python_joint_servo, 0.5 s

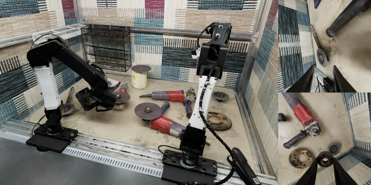R joints -8 127 140 -85 -12 -75, 478 -345 218, 31 15 -94, 89 -41 23, 38. L joints -63 89 43 -78 -46 -55, 165 250 98, 46 68 -58, -16 -58 -80, 46. Camera -531 -268 600, 84 26 -48, 29 -96 -1
right.servo_j([-0.147, 2.216, 2.450, -1.491, -0.202, -1.301])
right.gripper.move(0.038)
left.servo_j([-1.092, 1.562, 0.753, -1.362, -0.806, -0.962])
left.gripper.move(0.046)

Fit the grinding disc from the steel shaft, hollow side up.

right.gripper.move(0.000)
left.servo_j([-1.129, 1.695, 0.675, -1.421, -0.683, -1.093])
